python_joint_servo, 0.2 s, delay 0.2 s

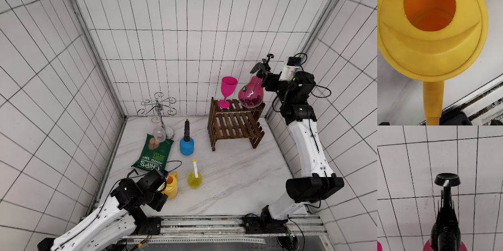R joints -1 96 114 -16 -1 4, 501 -306 533, 100 0 3, 0 -100 -7, 75. L joints -47 41 45 -77 -3 -14, 98 214 147, 24 -18 -95, -53 -85 2, 76. Camera -117 84 894, 65 -2 -76, -1 -100 2
right.servo_j([-0.024, 1.674, 1.997, -0.285, -0.010, 0.076])
right.gripper.move(0.075)
left.servo_j([-0.812, 0.710, 0.781, -1.340, -0.055, -0.251])
left.gripper.move(0.076)

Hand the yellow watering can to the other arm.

right.servo_j([-0.021, 1.678, 2.000, -0.284, -0.001, 0.082])
right.gripper.move(0.074)
left.servo_j([-0.817, 0.699, 0.773, -1.377, -0.059, -0.253])
left.gripper.move(0.075)
